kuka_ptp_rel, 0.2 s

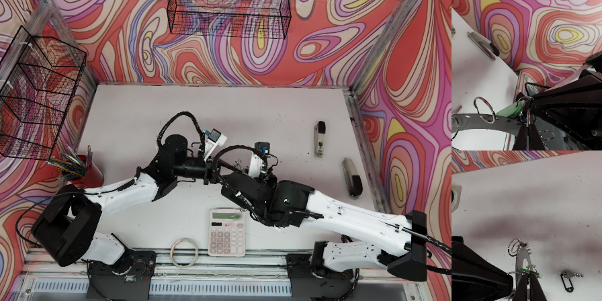R joints 71 72 65 -50 44 60, 210 -71 240, 78 13 -61, 1 -98 -19, 2. L joints -38 84 41 32 55 -42, 214 -38 224, -6 -99 -11, -62 -5 79, 2. Camera -123 -5 932, 50 0 -87, 1 -100 1

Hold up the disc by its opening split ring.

R: PTP_REL {A1 -0.08, A2 -0.01, A3 0.07, A4 0.04, A5 -0.10, A6 -0.15}
R: GRIP(0.0)
L: PTP_REL {A1 0.03, A2 0.10, A3 0.03, A4 0.06, A5 -0.05, A6 0.01}
L: GRIP(0.0)
